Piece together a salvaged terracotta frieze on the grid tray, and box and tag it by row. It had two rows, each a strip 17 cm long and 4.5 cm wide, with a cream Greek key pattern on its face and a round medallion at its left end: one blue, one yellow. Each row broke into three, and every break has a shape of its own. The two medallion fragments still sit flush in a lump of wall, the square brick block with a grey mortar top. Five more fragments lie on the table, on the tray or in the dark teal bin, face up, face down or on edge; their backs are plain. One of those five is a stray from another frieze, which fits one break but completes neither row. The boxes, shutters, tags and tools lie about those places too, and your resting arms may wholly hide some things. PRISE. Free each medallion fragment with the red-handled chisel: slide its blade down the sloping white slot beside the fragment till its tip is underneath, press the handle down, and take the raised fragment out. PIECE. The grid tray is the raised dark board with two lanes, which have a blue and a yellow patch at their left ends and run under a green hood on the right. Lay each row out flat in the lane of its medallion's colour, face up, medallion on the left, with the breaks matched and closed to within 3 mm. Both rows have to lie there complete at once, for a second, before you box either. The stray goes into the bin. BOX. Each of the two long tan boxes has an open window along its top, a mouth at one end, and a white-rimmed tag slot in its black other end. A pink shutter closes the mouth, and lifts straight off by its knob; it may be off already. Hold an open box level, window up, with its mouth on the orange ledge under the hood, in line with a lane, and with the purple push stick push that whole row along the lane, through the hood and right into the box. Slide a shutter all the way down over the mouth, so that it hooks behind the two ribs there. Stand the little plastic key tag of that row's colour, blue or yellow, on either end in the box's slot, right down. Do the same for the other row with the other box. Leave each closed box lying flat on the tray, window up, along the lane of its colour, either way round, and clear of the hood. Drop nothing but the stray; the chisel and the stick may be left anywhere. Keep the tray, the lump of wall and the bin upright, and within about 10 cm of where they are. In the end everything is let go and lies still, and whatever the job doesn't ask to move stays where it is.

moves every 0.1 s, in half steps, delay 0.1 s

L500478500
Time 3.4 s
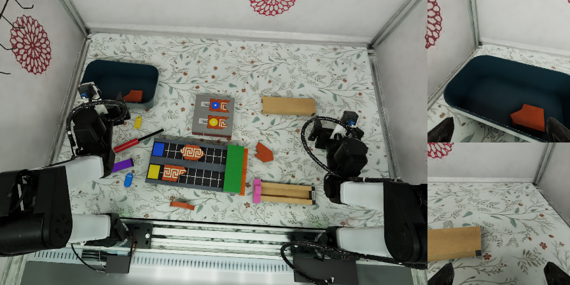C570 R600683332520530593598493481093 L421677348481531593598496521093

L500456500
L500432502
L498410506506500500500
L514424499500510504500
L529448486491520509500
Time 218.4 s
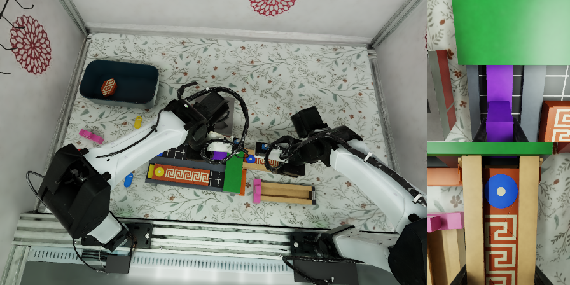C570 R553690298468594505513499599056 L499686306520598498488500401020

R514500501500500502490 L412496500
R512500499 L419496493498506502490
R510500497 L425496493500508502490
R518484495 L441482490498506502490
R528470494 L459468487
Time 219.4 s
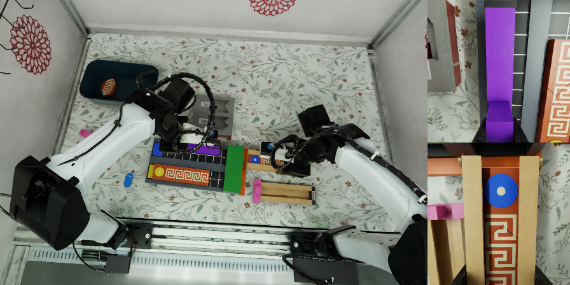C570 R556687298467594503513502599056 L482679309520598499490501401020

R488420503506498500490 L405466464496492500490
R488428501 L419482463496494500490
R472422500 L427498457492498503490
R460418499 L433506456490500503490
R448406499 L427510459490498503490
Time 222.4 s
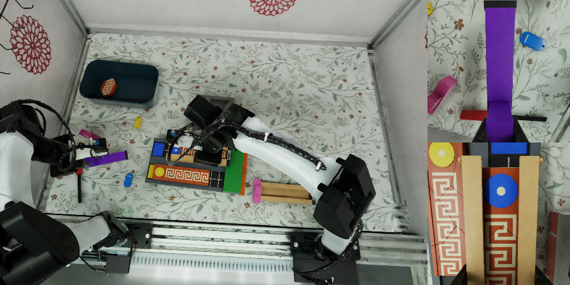C570 R495682303470595501512503599056 L412681296517598508523504403020

R473490522511502509490 L500516472492504495490
R479490519509502507490 L506514474491504493490
R485494517508502505490 L510514473491504493490
R487498515506502506490 L512512473491504493490
R489496513506500506490 L514512475491502493490
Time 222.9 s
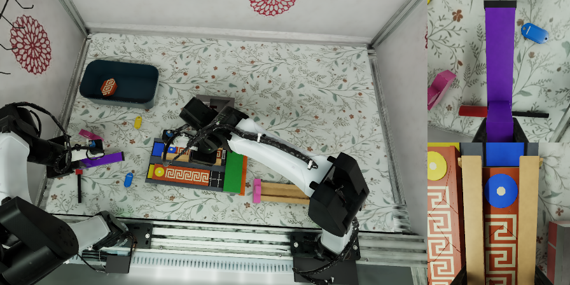C570 R492685305468595503512501599056 L410681296517598508523504403020

R491496511506500504490 L514510473491502493490
R491498511506500504490 L513508477493502492490
R491498511506500504490 L511504481494502494490
R491494511506500504490 L509500487
R493490510506500504490 L508500493
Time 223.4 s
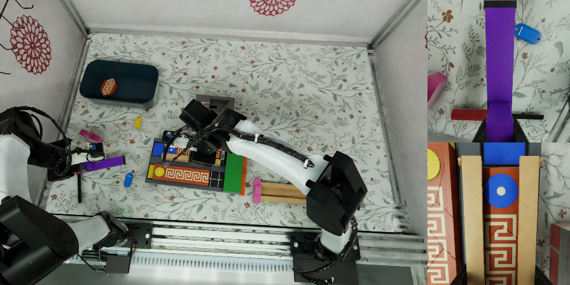C570 R492687305468595503512501599056 L411683293519598505522500402020

R493486510506500506490 L506500496
R493484510506500504490
R495484508506500504490
R495484508506500504490
R495484508504500504490
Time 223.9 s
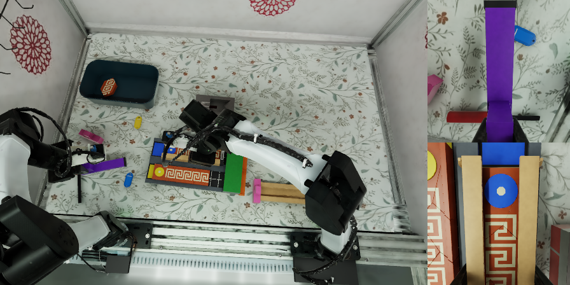C570 R492688305468595503512500599056 L412683293520598503522499402020

R494484506
R494484504
R496484504
R496486504
R496486504
R496486504
R496486504
R498490502
R500492500
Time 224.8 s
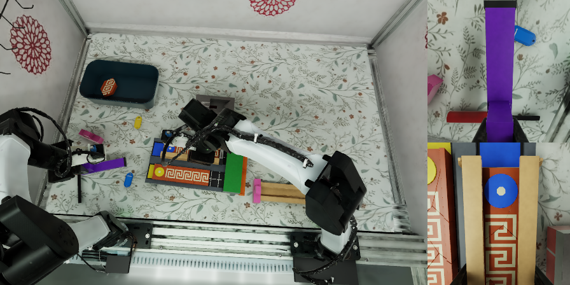C570 R491687306467594505512500599056 L412683293520598503522499402020

R500496498
R500496498
R502496500
R502496500
hold
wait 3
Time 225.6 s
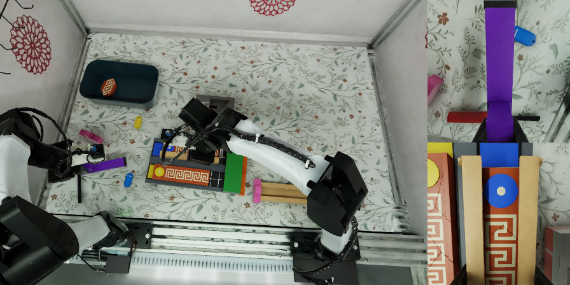C570 R491685306466594505512499599056 L412683293520598504522499402020

hold
R502508502
R504510504500502498490
R504514504
R504518502
R504518502
R504518502
R506518502
R506518500
R506518500498500496514
R506518500498500496511
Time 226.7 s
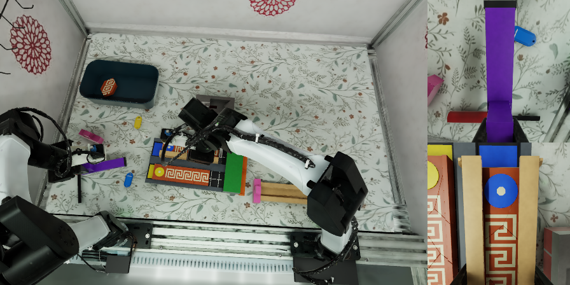C570 R490685306466594506512499599056 L412683293520598504522499402020

R506518500498500496509
R508518497
R510518497
R510518497
R508516497
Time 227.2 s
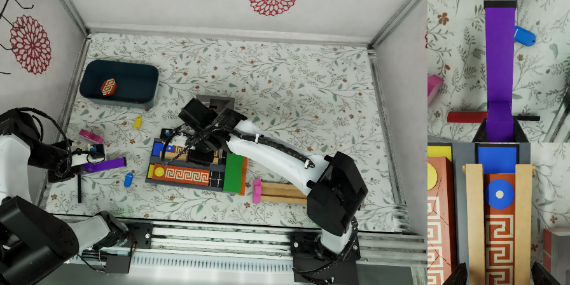C570 R490686307465594506512498599066 L412683293520598504522499402020

R508514497
R506512498
R504510498
R504510498
R504510498
R504510498
R502508500
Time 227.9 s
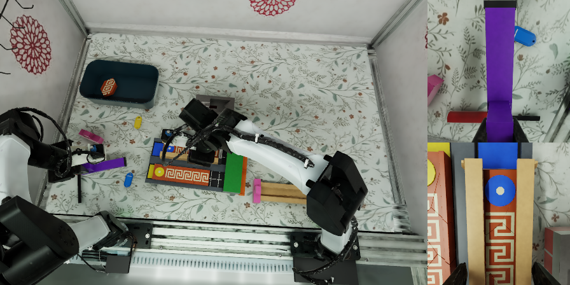C570 R491687306466594505512499599066 L412683293520598504522499402020

R502504500
hold
hold
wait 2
R498480500
R498464500
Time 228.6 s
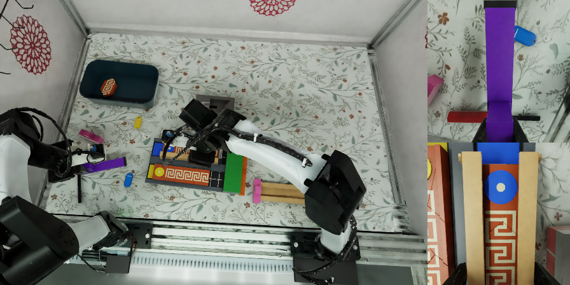C570 R491688306468595504512499599066 L412683293520598504522499402020

R498448500
R494432504
R514426493504500506500
R533424480503500508500
R558430464503500510494
